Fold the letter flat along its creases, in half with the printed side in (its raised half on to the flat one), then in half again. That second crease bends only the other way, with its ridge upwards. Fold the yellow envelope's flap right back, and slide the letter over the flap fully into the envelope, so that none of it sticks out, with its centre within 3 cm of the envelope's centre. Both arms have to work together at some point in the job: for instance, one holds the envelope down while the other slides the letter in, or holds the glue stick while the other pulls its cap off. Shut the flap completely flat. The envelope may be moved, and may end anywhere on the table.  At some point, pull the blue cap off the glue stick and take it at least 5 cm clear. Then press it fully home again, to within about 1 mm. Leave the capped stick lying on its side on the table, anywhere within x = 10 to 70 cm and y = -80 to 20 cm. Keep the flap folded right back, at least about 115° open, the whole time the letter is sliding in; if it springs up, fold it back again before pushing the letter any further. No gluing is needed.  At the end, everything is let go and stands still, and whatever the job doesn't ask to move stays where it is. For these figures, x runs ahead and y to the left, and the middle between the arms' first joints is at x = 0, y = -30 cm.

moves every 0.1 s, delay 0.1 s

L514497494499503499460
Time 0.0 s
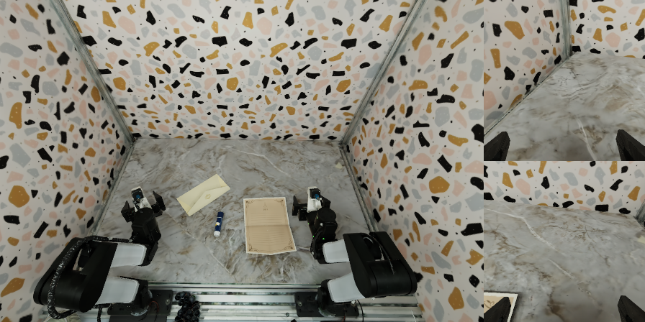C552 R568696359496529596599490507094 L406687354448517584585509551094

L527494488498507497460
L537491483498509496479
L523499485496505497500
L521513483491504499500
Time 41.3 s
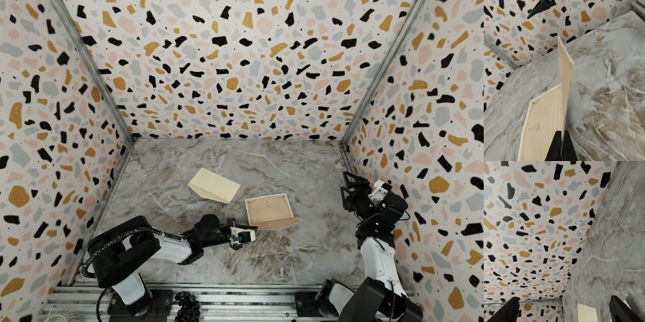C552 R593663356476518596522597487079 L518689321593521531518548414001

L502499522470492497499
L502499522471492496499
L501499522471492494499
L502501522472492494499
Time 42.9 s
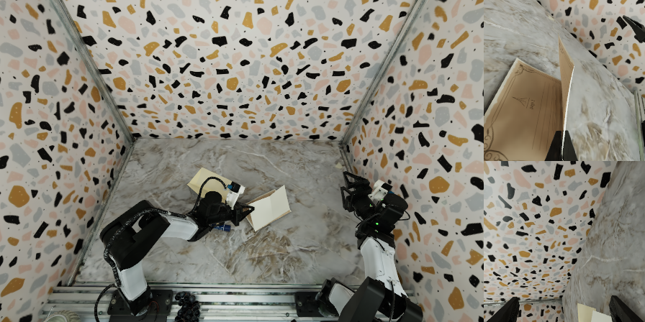C552 R593663356476518595522597487079 L515692346588531536547442434001

R465500497504490503500 L500492516487494486499
R461503499504489504500 L500493514489494486499
R462507502503489505500 L499494513489494486499
R462510502502488506500 L498496513490494487499
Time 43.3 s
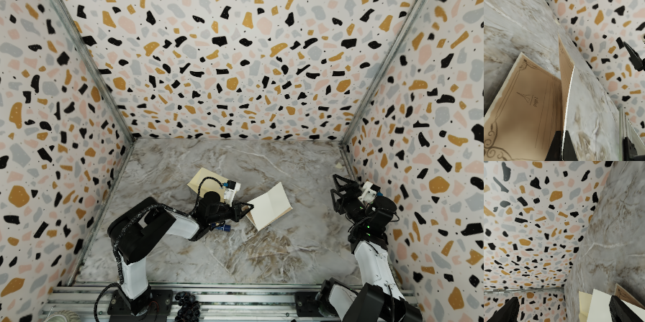C552 R582666355467517593520597489079 L514693349589527537544426449001

R461510502502488507500 L493495513489494487499
R460508502503488507500 L489493513488493486499
R462504501504488506500 L488493512489494488499
R462502502505489506500 L483483511490495487499
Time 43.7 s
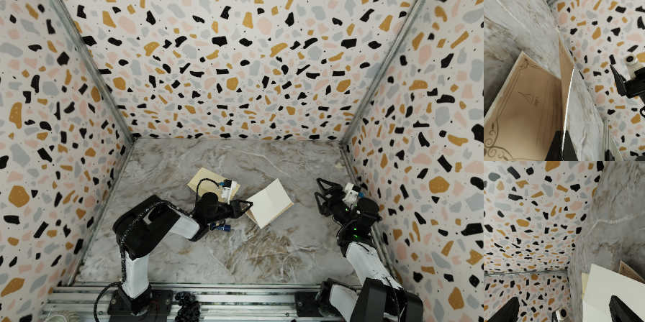C552 R570672355454515588515598491079 L512693352589521540537415463001

R462501502505489506500 L479472511491495485499
R463501501505489506500 L477465510492496485499
R462502501505489506500 L473458510492496484499
R464500501506490506500 L473457510492497485499
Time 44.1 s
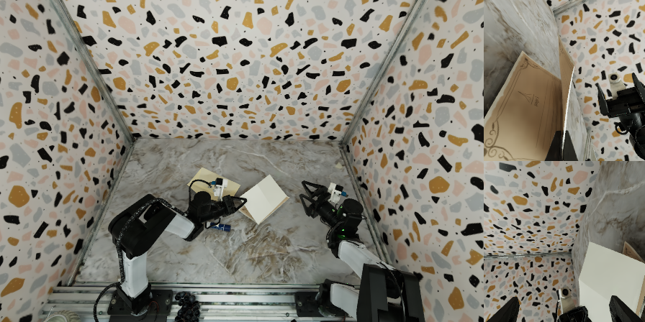C552 R557676354442512581510599493079 L505690356588517544529407478001

R465500501506491506500 L473464508491498487499
R477496502506495504500 L481476505493499491499
R482493503506496504500 L485482503493500493499
R484493503506497504500 L487486502494501494499
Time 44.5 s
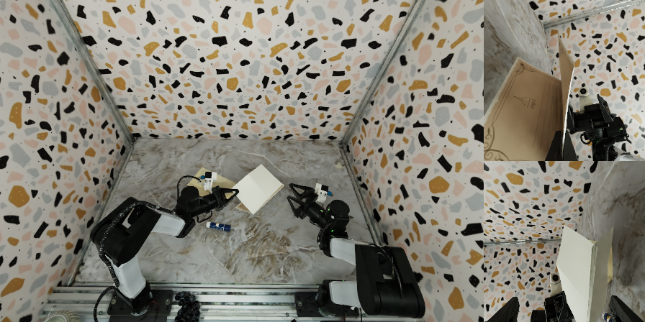C552 R547679354434508574506600495079 L498681359588510546518402487001

R483497502504496504500 L485487503494500494499
R484498501503496503500 L485487503495500495499
R487497501503497503500 L488488502496500496499
R489497501503497503500 L490488502497500497499
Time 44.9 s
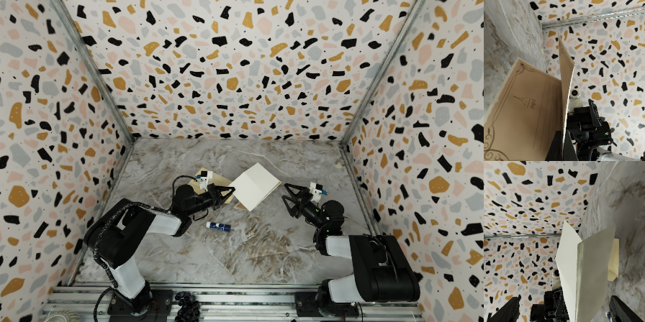C552 R542679354430505571504600498079 L494678360588508547512401495001

R489498502503498502500 L490489502498500498499
R489498502502498502500 L490491502498500498499
R489498501502497502500 L490492502498500498499
R492498502502498502500 L492494502
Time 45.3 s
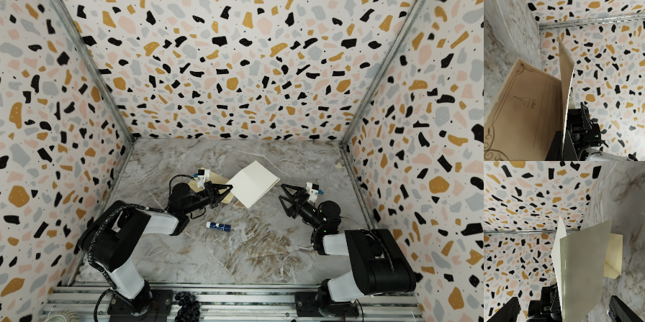C552 R539680354428503569503600499079 L492676360588507547509400498001

R495498503 L494495501
R496496503 L495496500
R496495503 L496496500
R496496502 L496495501
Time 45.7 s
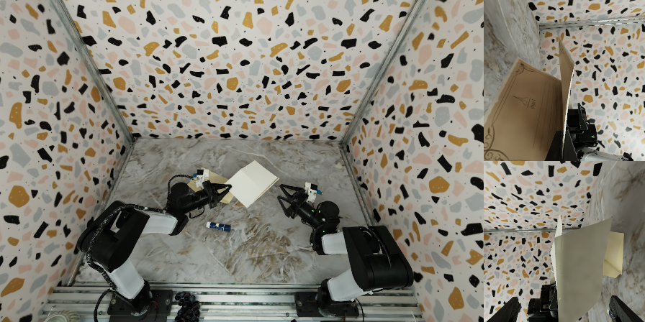C552 R539680354427503569503600499079 L491676361588507547508400500001

R496496502 L496495501
R498497503 L496496501
R499497503 L498498501
R500497503
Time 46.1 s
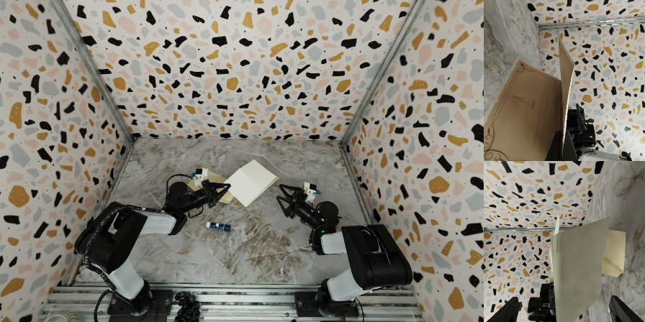C552 R538680354427502568502600499079 L490675361588506547507400500001

R500496502
R500498501
hold
hold
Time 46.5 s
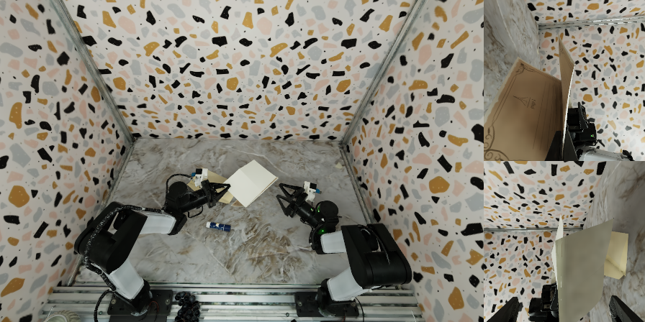C552 R538679355427501568501600500079 L490675361588507547508400499001

hold
R490500511
R479500522500499500500
R481501521
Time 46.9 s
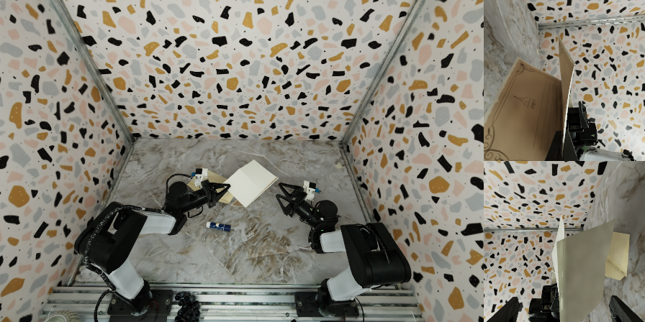C552 R536679356427500568501600501079 L490675361588507547508400499001

R485503519
R488504516
R489503515
R491503511
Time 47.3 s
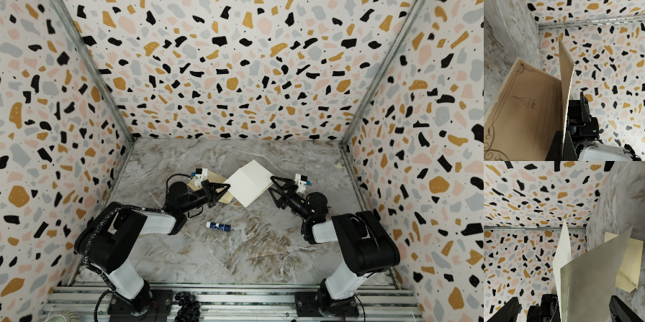C552 R529678363426499567501600503079 L490675361588507547508400499001

R498501506497502500475
R500499503498501500475
R501500501498501500460
R501498500499500500473
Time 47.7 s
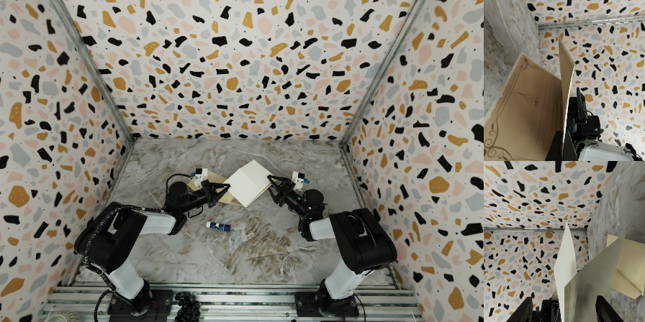C552 R528678365426499567501600503049 L490675361588507547508400499001

R501497500499500500464
R501496500499500500477
R501498500499500500490
R501501501499500499500
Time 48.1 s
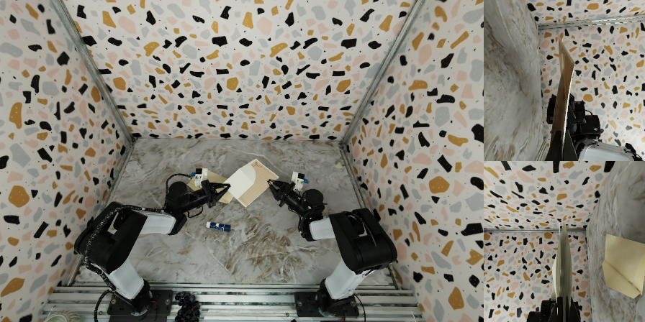C552 R528678365426500568501600502004 L490675361588507547508400499001

hold
hold
L500491499501500499514
L500483498503500498508
L487484496503500498505
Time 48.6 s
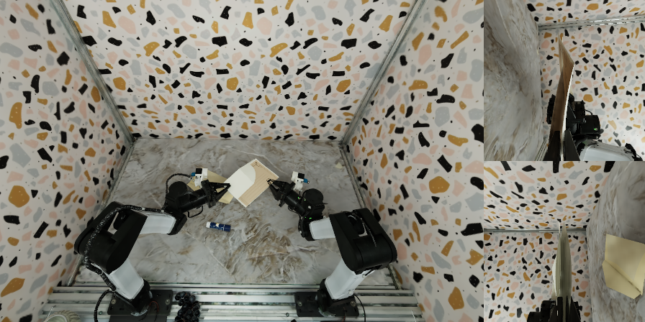C552 R528678365426500568501600501004 L490674361588506547508400499007

L474485494
L463489491
R503503499 L457493489
R503503500 L485494479500495498537
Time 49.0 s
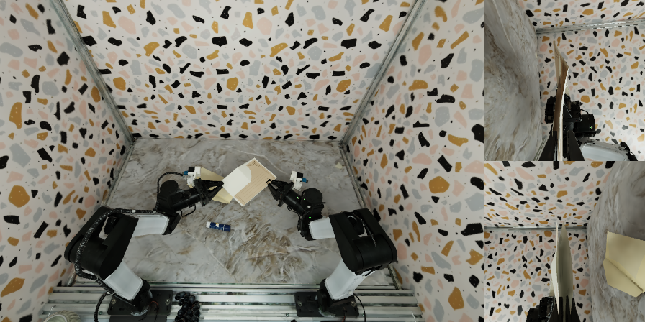C552 R527678365425500566501600501003 L481672361587505549507400498009

R502502500 L513493470500491496537
L524495470499491496519
R500498498 L526497476498486495500
R500498498 L521499484497479495500
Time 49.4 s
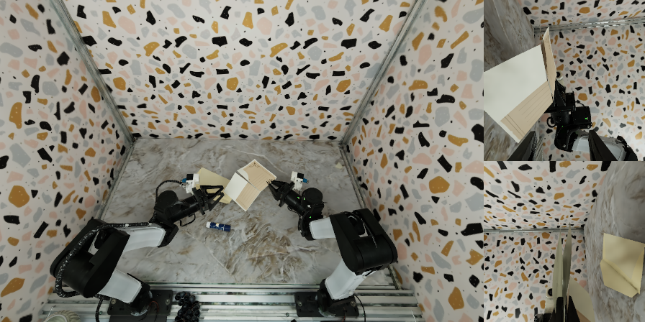C552 R527679365426502567502600500003 L485670352586504551506400498045

R500498498 L513499490497479495500
R499498498500500501496 L514507502497482496500
R499498499 L510515519497483497500
R499498499 L512520525496486499500
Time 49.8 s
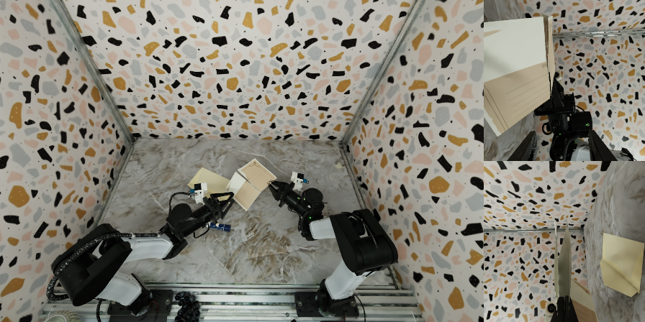C552 R528679365426502567502600500001 L493672347578504562504400501045

L520515527498490498500
L524504528501493496500
L518499521502495495500
L518499520501496496500
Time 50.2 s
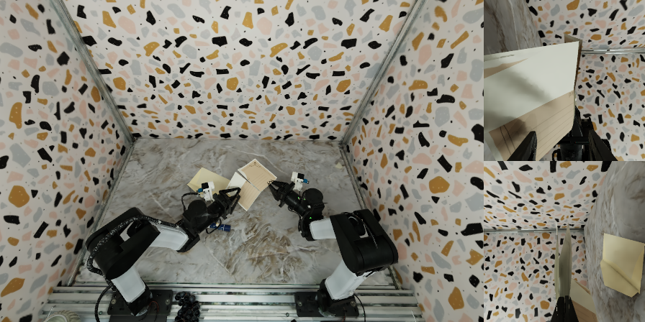C552 R528678365426501567502600500001 L499679357572508569506400505045

L519498519501498497500
L518497515501499497500
L517501513
L516505511
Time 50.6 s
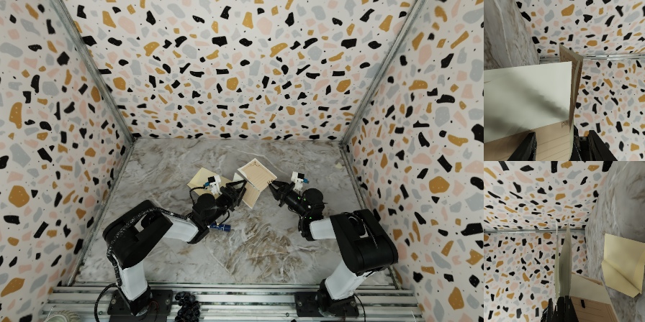C552 R528678365426501568501600500001 L504678364570504572503400503045

L518505512
L514507508
L512508505497500501485
L511508504497500501485
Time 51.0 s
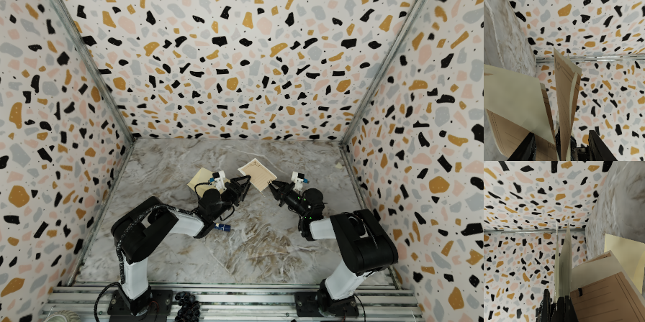C552 R528678365426501568501600500001 L508677368570503572502400502042

L511507504497500501492
L509506502
L508507501497500500485
L509507501497500500485
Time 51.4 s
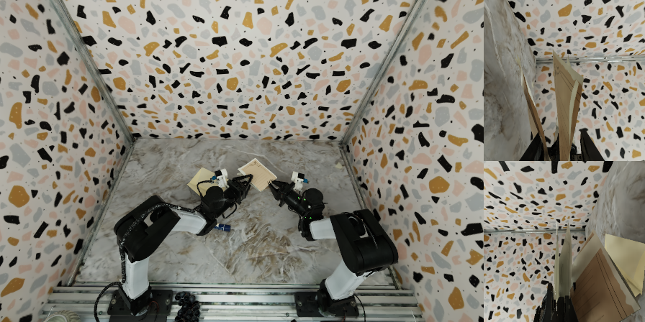C552 R528678365426501568501600500001 L510676370569503572502400502027

L510506503498500500492
L510505503
L508506501498501500493
L506505499498501500493
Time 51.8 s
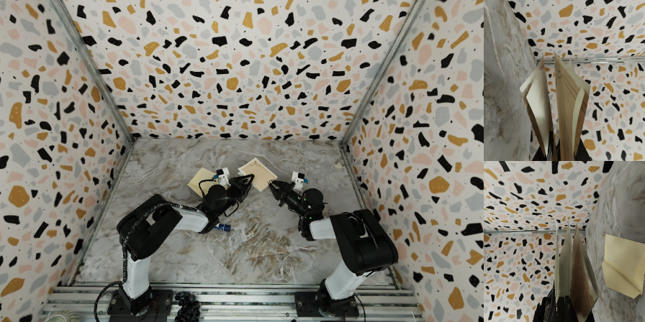C552 R528678365427501568501600500001 L511677372569504572502400503015

L505504497
L505502497
L505502497
L505502497
L505502497
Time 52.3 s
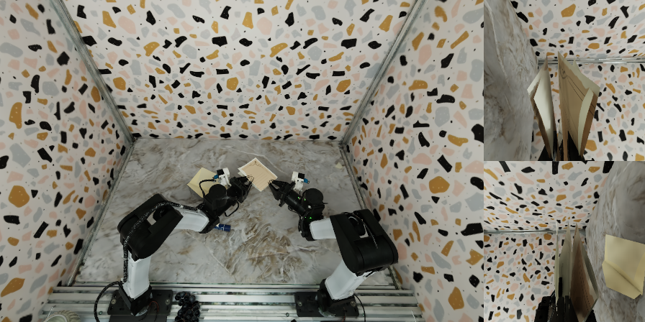C552 R528678365427500568501600501001 L511677372569505572503400504009

L504502498
L502502499
hold
hold
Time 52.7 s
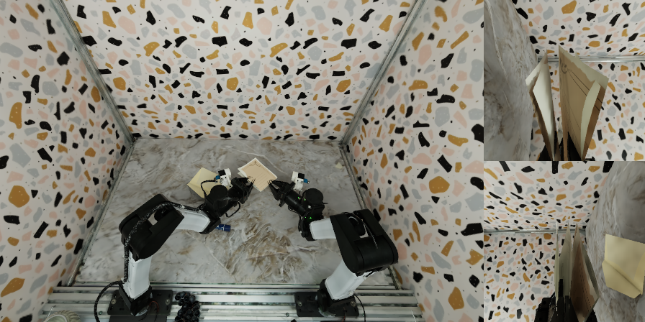C552 R528678365427501568501600500001 L513678371570505571502400504009

hold
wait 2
R503499503500500500514
R507497507500500500508
R513493503502500500505
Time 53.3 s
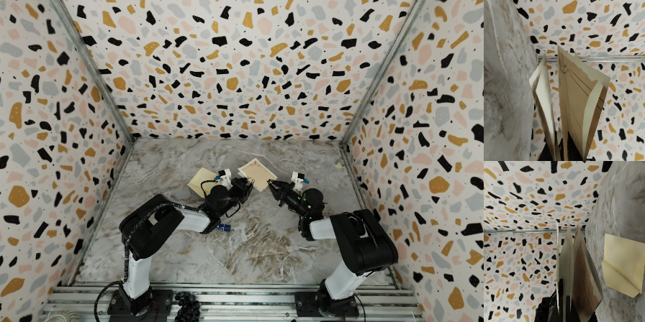C552 R528678365426501567501600500007 L513678371570505571502400505009

R519488500503500500500
R528487495504500500500
R535489489504499500500
R540494487502498500500
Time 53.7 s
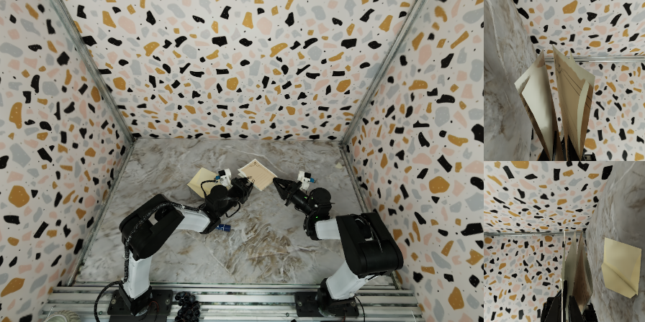C552 R536677365428500569501600501008 L513678371570505571502400505009

R526496489502497499500
R510499492501496500500
R497503495500496500500
R495504496500496500500
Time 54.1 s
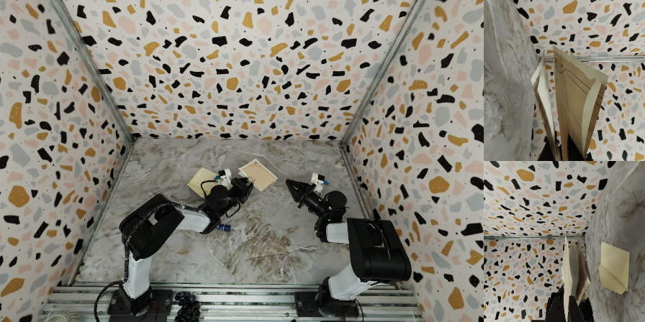C552 R546676363428500570501600500008 L513678371570505571502400505009

R497503499
R498503499
R498502500
R499502501
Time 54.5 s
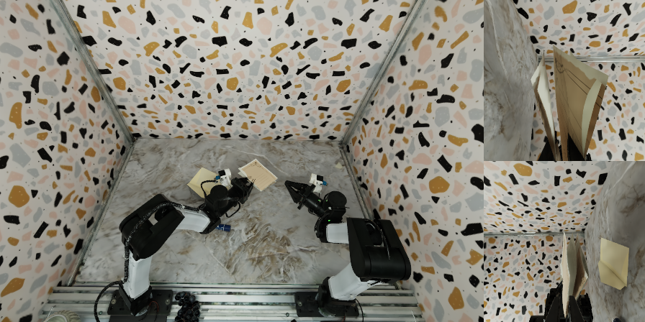C552 R545677362427501568501600500008 L513678371570505571502400505009

R499502501 L500500500500500500490
L500500500500500500490
hold
hold
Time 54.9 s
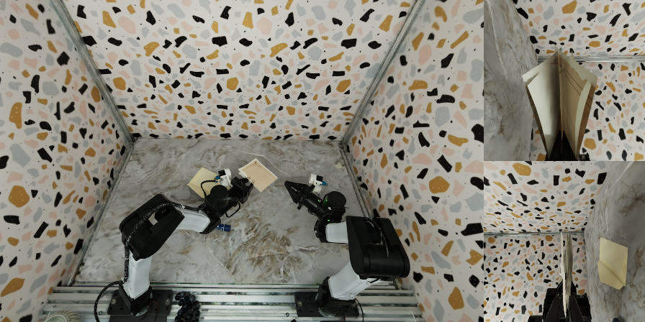C552 R545678362427501568501600500008 L513678371570505571502400505001

hold
R492500504502498496492 L486498495498498502499
R485501507505496492492 L472495490497496503499
R480502511507494489500 L460492485495495504499
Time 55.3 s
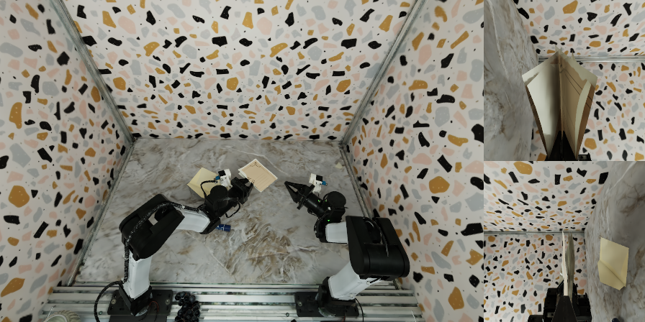C552 R544677362426500567502600502000 L512679370570506571503400506001

R485502511506495490500 L465486489497495502499
R485503512505496490500 L462488492496494502499
R483504512506495489500 L460500490493494504499
R479504513507494487500 L454510486490494507499
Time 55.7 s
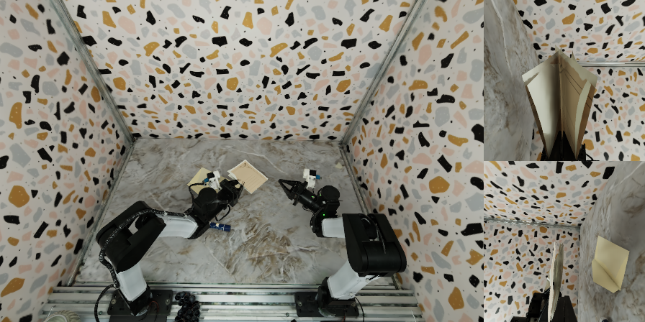C552 R538677365422503562511599510000 L501675366566509575504400508001

R485505511505495489500 L465507490492495505499
R485506510505496489500 L466507490492495505499
R484507511505495488500 L463511488490495506499
R479506513506494487500 L454515485488494507499
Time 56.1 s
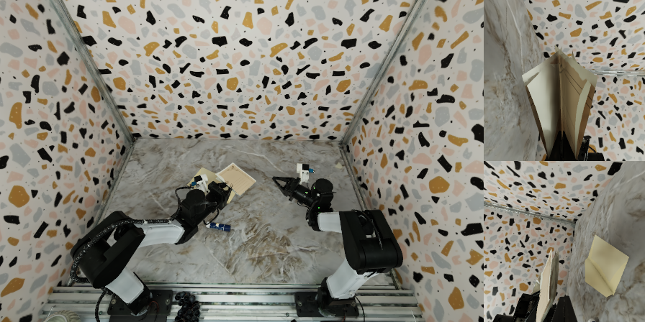C552 R533678368419507558520596518000 L490675363561516578508401513001

R485504511505496490500 L465511488491495505499
R485505511505496489500 L467515487491496505499
R484507511505495488500 L466523485489497506499
R480506514506494486500 L457527482487496507499
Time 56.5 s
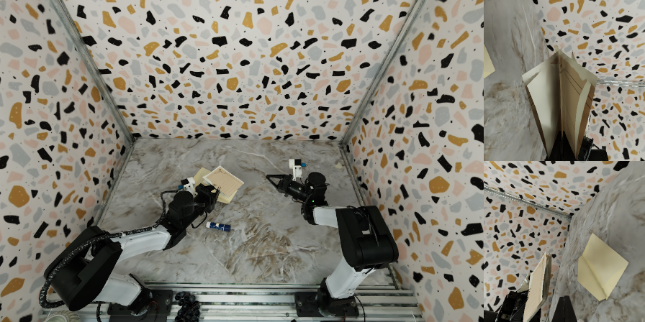C552 R527678370416511553529592526000 L478676361555522580511403519001

R485505511505496489500 L468519485490497506499
R486507510504496489500 L472523485491498506499
R485509511504496488500 L472531484490499506499
R481507514506495486500 L464539482489497507499
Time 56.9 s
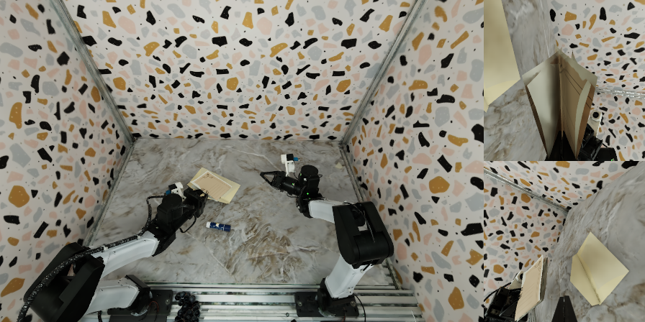C552 R521679373414516548536587535000 L467680358549529582513404527001

R485505511505497489500 L473529485491498506499
R486506510505497489500 L477527486493500505499
R486508510504497488500 L477530486493500505499
R482507513505495487500 L471539484491499506499
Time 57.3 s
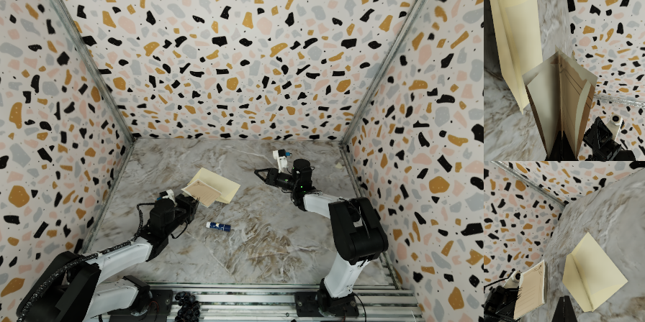C552 R516679376413522545542580543000 L458688355544538582516407534001

R485506510504496488500 L478531486493499505499
R481507512506495486500 L489518490496501503499
R477510514508493483500 L497511493497503502499
R471511518510491480500 L499508495498503501499
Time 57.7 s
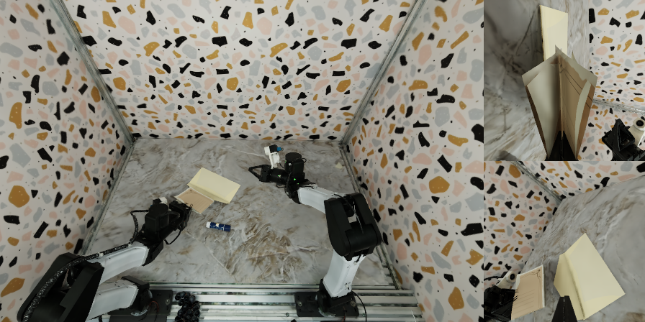C552 R510679380413528541548571552000 L451696352540545580518410541001

R470514517511490478500 L499507495
R473518515510490477500 L499506495
R475522514510491476500 L499505495
R477527513510491476500 L499505495
